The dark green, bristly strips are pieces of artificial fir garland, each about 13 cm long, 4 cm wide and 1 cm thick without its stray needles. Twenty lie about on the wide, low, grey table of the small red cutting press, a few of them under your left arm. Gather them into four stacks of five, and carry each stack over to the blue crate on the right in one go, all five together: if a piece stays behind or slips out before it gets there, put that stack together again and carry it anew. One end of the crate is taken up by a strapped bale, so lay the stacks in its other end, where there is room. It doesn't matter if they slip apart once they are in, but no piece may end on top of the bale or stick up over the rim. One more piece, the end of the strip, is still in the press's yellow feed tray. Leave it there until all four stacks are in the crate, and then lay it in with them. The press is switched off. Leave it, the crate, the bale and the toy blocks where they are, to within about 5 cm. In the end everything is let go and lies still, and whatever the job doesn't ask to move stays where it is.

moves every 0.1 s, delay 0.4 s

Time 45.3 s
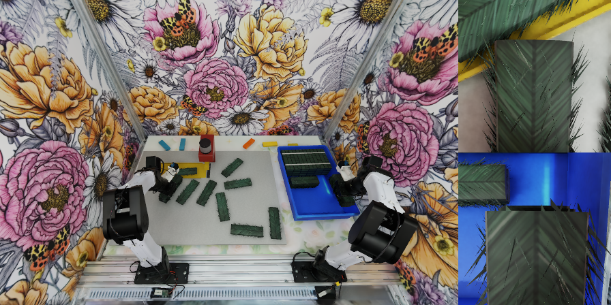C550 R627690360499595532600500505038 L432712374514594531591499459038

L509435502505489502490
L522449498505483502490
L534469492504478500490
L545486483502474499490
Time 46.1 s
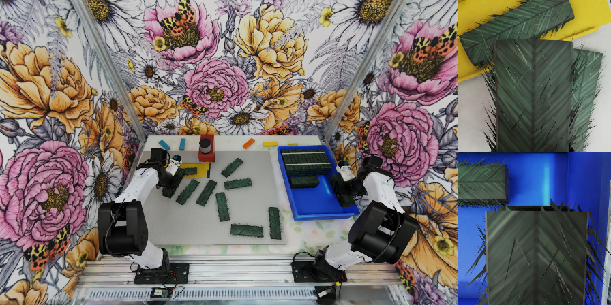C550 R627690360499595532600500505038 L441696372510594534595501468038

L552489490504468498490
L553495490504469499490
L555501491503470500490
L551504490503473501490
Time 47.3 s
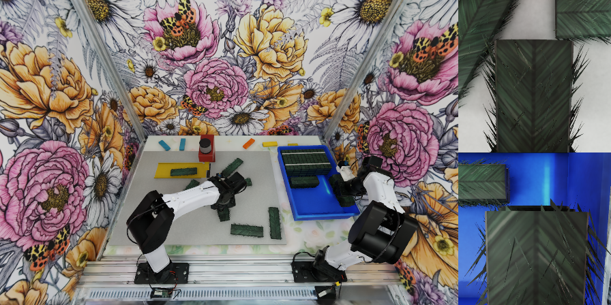C550 R627690360499595532600500505038 L496703352496595530599499516038

L494503504504497503530
L498503506505497501521
L500507508505498501500
L497512502503498502500
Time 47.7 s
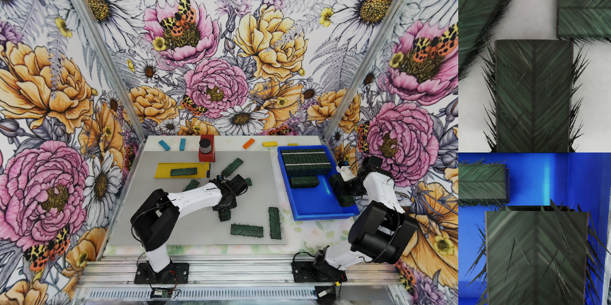C550 R627690360499595532600500505038 L496707352496595530598499518042

L496514497501498503500
L495509497500498503500
L497505499501498503500
L497505499501498502500
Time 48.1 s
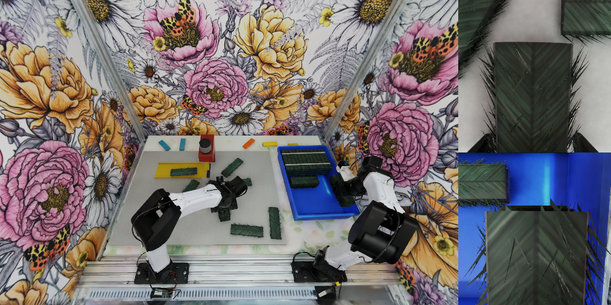C550 R627690360499595532600500505038 L496710352496595531598498518067

L497505499501498502500
L497505499500498502500
L497505499
L497505499
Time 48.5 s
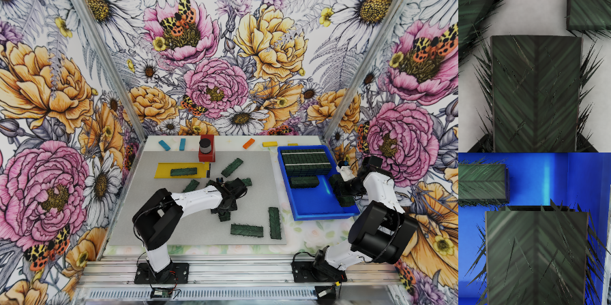C550 R627690360499595532600500505038 L496711352495595531598499518067

L497504499
L497502499500498502460
L497500499500499502460
L498500499499499501478
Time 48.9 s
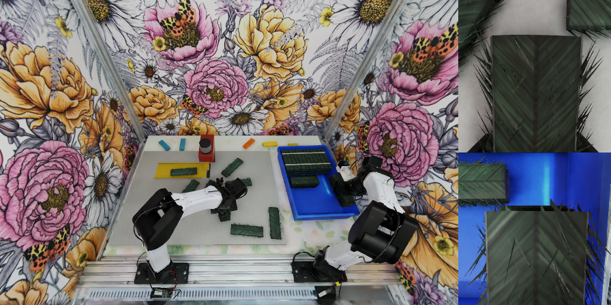C550 R627690360499595532600500505038 L496711352495595531598499518067

L497500498499500501489
L498481500500500500489
L499462502501499498489
L505447499502499498490
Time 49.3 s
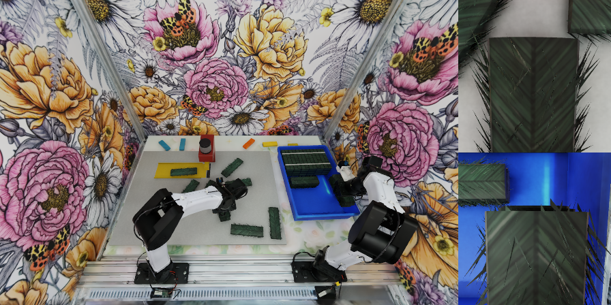C550 R627690360499595532600500505038 L496711352494594533598499520038

L513434499504500496490
L524446497505501497490
L529465492504502499490
L538483485501504502490
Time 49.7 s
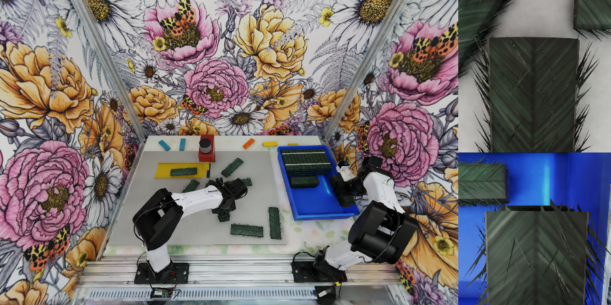C550 R627690360499595532600500505038 L495710351492595530598502520038

L545493483500504505490
L556493482501506504490
L561488481502506502490
L562486481503507501490
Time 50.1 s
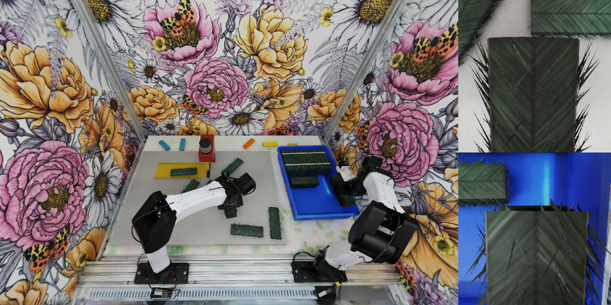C550 R627690360499595532600500505038 L504698350497594533598497517038

L561487482504507501490
L556491483503506501490
L551495484503506502490
L541495488503505501490
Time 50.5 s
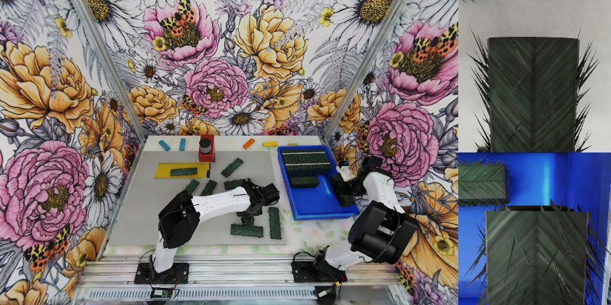C550 R627690360499595532600500505038 L525700342497595531600501508038

L534494492503504501490
L523491496504503500490
L518489500504502499490
L510495503504501498490
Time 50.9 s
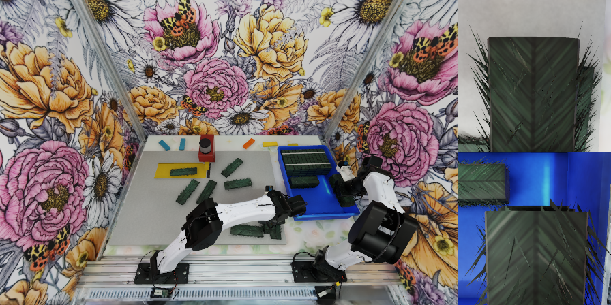C550 R627690360499595532600500505038 L546702335501595531600500499038

L509501506504500497490
L502506505504500499490
L498509504503500501490
L497504504503500501530
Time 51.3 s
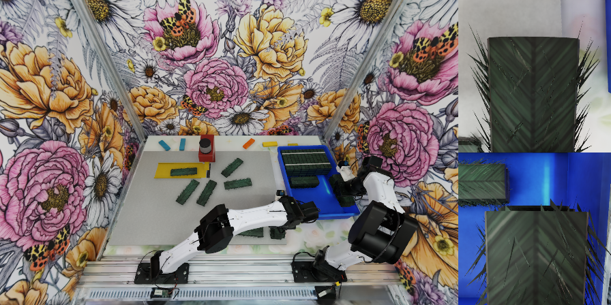C550 R627690360499595532600500505038 L556704332503595532600499495038

L499496505503500500530
L497482504503500501521
L493471503503500503500
L492461502503500503500
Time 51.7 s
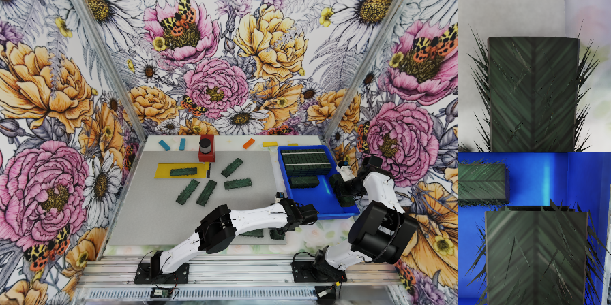C550 R627690360499595532600500505038 L555708332502595531600500494042

L490455502502500503500
L492455502502500503500
L494455503503500502500
L500454506505501495500
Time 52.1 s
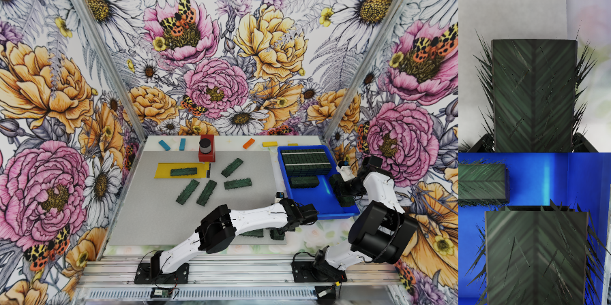C550 R627690360499595532600500505038 L555706332502595531600500494067

L502452507506502490500
L495463515506504492500
L492464523507507492500
L487465531506512493500
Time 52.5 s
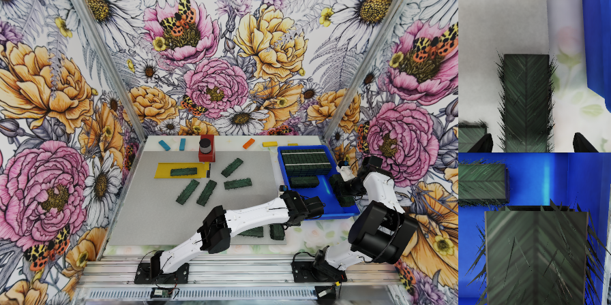C550 R627690360499595532600500505038 L557694333505594533600497494067

L486468539505514493500
L481470548506518495500
L478471553506521496500
L472472559507524498500
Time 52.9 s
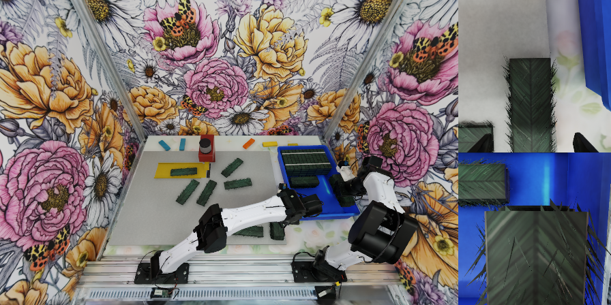C550 R627690360499595532600500505038 L555692334507594533600496491067

L469472565508525499500
L467478566508526500500
L468484566508526502500
L471488567507527502500
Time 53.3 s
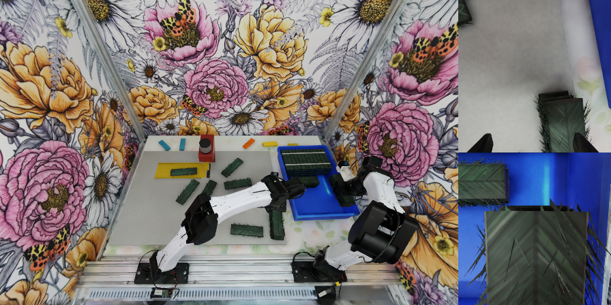C550 R627690360499595532600500505038 L546692349509594533598497480067

L475491570507527502500
L474499570506526502500
L473508568505525503500
L470510557502522504500
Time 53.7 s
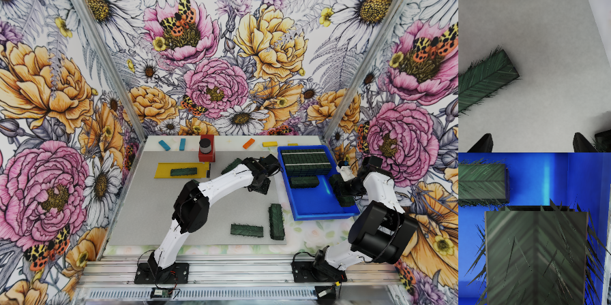C550 R627690360499595532600500505038 L532693370511594532593502463067

L471505549501520504500
L477498540502517502500
L482494533503515501500
L486498521502510501500
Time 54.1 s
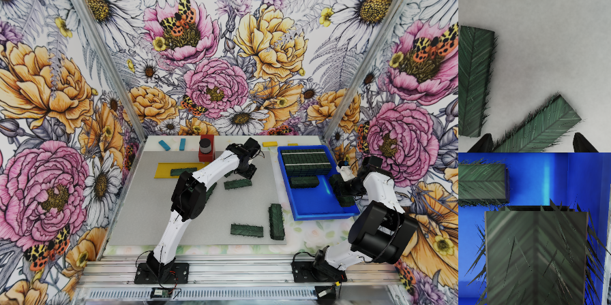C550 R627690360499595532600500505038 L520698392513594531585506447067

L488502514502507501500
L493500507501505501500
L498496505502504500500
L500493505502503499500
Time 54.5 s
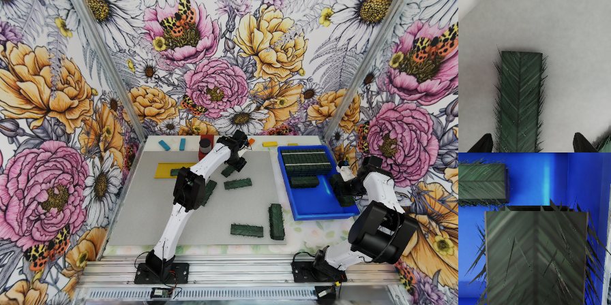C550 R627690360499595532600500505038 L510702405513595529578508438067

L501491505503503499500
L501491505503503499500
L501491505503502498500
L501492505502502498500
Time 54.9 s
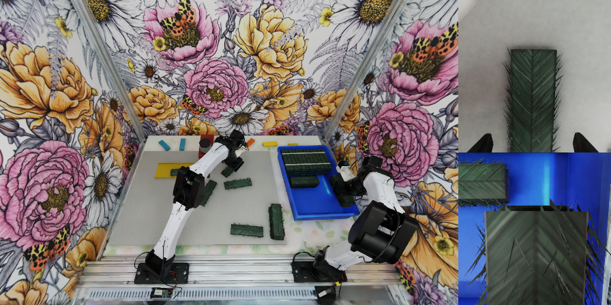C550 R627690360499595532600500505038 L508705407512595528576509436067

L501492504
L500492503
L501492503
L502492502
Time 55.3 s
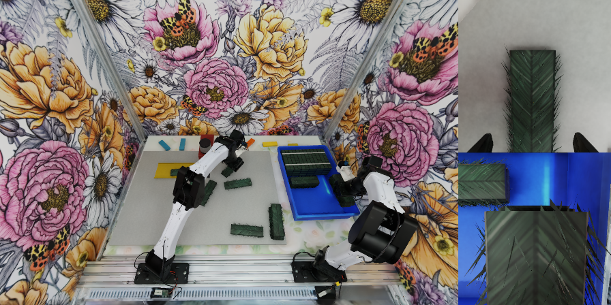C550 R627690360499595532600500505038 L508704407512595528575509435067

L502493502
L501496501
L500498500
hold
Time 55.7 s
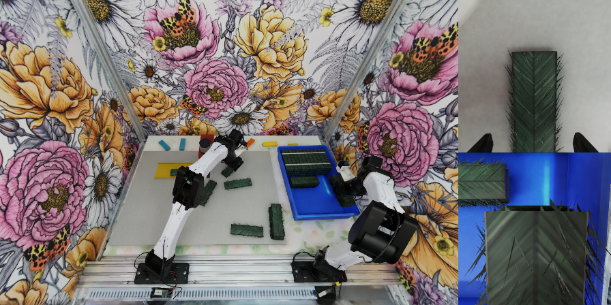C550 R627690360499595532600500505038 L508704408513595528575509434067

hold
L500504503502500499500
L500509507504500498500
L499515506503500499500
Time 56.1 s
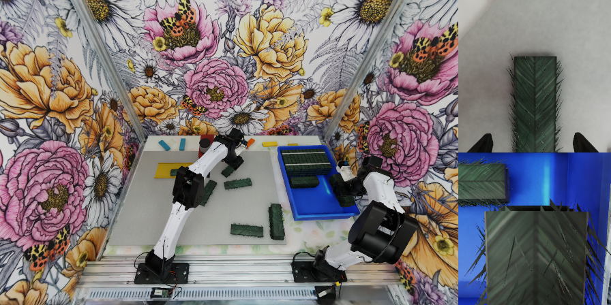C550 R627690360499595532600500505038 L508703408514594529575509434067

L498514504503500499500
L500507505504500498500
L500507502503500499500
L500503500502500499500
L499506497499500501500
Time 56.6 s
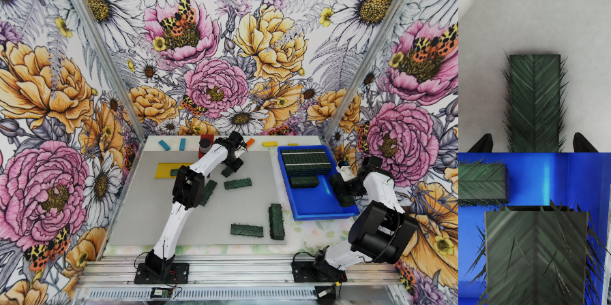C550 R627690360499595532600500505038 L508708408514595529575509434067

L498506496
L498506495
L498506495
L498506495
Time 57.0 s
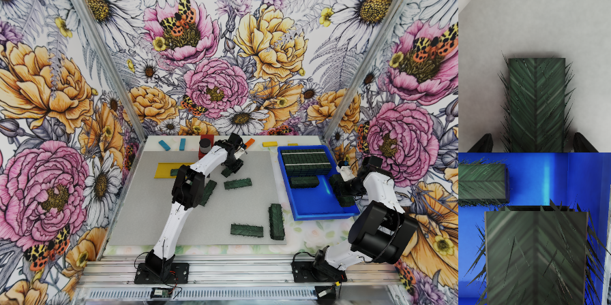C550 R627690360499595532600500505038 L508711409515594531575509434067

L498506495
L498506495
L498506496
L498506496
L498506496
L498506496
L498506496
L498506496
L498506496
R503505505503500499490 L498503496498500501460
R506510510505500497490 L498501496498500501460
R507523510505500497490 L497500497499500501477
R507532510505501497490 L498499499500499501490
R505538508504501498490 L498488499499499502490
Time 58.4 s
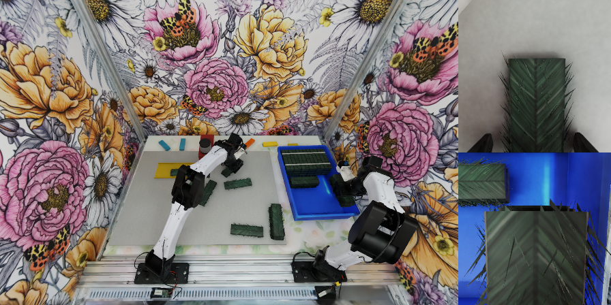C550 R627691360499595532600500505038 L508711409516594531575509434058

R505539507504500498490 L498477499499499502490
R505531507504501498490 L500442498504498499490
R505524507504501498490 L505413500511497495490
R504516507504501498490 L506425495513495493490
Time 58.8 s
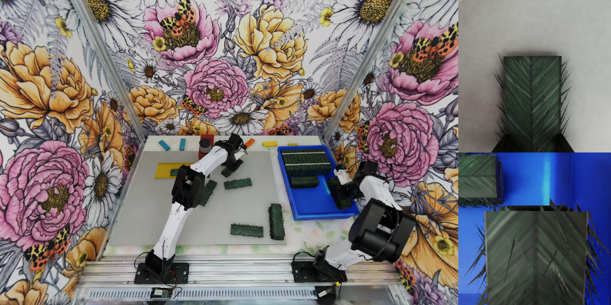C550 R627699360499594533600499505038 L508711408516594530575509434037

R504513506503501499490 L509435493515493492490
R503510504 L506456477512491493490
R502507503501501500490 L504475469509490494490
R501504502501501500514 L497485460507489494490
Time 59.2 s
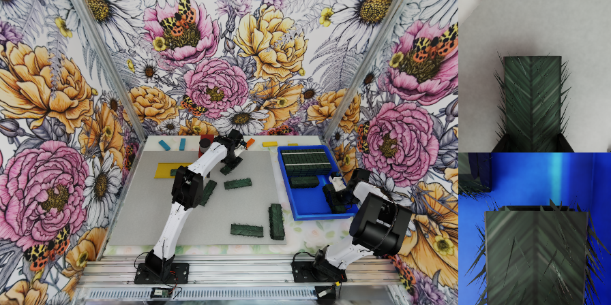C550 R626711359499595533600499505038 L507702407514595529575509435037

R501502501501501500512 L494482460508488493490
R502487502502501500509 L485478464510486492490
R502474503 L478476468511486492490
R500462500501501500506 L462482480511485493490
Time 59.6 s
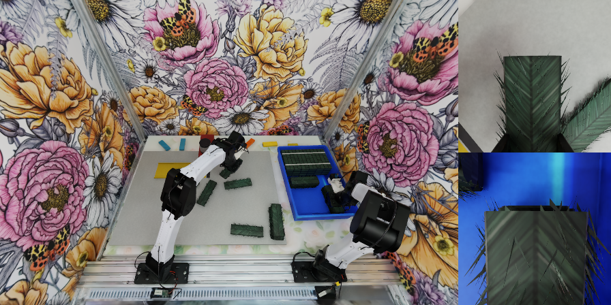C550 R627714360499594533600499505039 L506695393512594531578510439037

R498451498501500500506 L451489490510484494490
R497443496502501500500 L450493503509487495490
R497440495501501500500 L453496511508490495490
R494455495501502500500 L471493516509494495490
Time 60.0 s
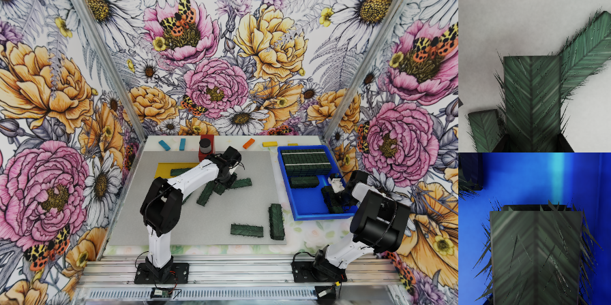C550 R627713360499595532600499505051 L498697374509595531583510446037

R491471494500504500500 L484491517509497494490
R476487483497506501525 L498497517508500495490
R465493476495508502525 L504507516506501496490
R449493469496509502514 L505511513504501497490
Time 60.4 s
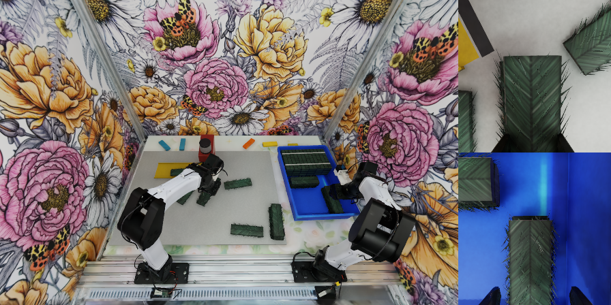C550 R628696362501593536600497504055 L479700369504595532590510458037

R441493464496511502500 L504515511502500499490
R439491465498512501500 L504510510502500499531
R441491467499513501500 L504503511503500498531
R447492471499513500500 L508496514507501493520
